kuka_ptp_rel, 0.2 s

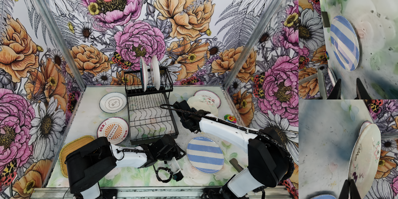R joints 33 95 65 -32 42 -16, 373 -196 133, 64 -39 -67, 36 -62 70, 4. L joints -62 101 46 18 14 101, 173 -114 78, 15 -80 -58, -10 57 -82, 24. Camera -65 57 794, 65 -1 -76, -1 -100 0

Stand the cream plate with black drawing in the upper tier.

R: PTP_REL {A1 0.02, A2 -0.01, A3 0.00, A4 -0.30, A5 -0.05, A6 0.12}
R: GRIP(0.0)
L: PTP_REL {A1 -0.01, A2 0.21, A3 0.12, A4 -0.12, A5 0.02, A6 0.05}
L: GRIP(23.6)
